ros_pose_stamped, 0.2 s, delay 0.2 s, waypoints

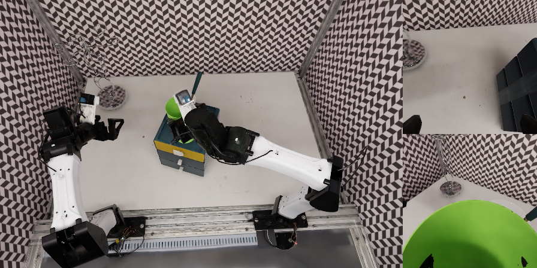R 266 45 348, 79 48 -38, 53 -85 3, 78. L 311 298 263, 75 -40 -54, -34 -92 21, 94. Camera -165 7 971, 50 -3 -87, -5 -100 0
right_pose: {position: {x: 0.2656, y: 0.0447, z: 0.3477}, orientation: {x: -0.797, y: -0.235, z: -0.538, w: 0.140}}
right_gripper: {position: 0.0782}
left_pose: {position: {x: 0.3108, y: 0.2979, z: 0.2627}, orientation: {x: 0.870, y: -0.105, z: 0.450, w: 0.173}}
left_gripper: {position: 0.0942}

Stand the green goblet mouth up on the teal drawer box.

right_pose: {position: {x: 0.2635, y: 0.0428, z: 0.3437}, orientation: {x: -0.790, y: -0.222, z: -0.551, w: 0.151}}
right_gripper: {position: 0.0736}
left_pose: {position: {x: 0.3108, y: 0.2977, z: 0.2631}, orientation: {x: 0.869, y: -0.107, z: 0.451, w: 0.173}}
left_gripper: {position: 0.0946}
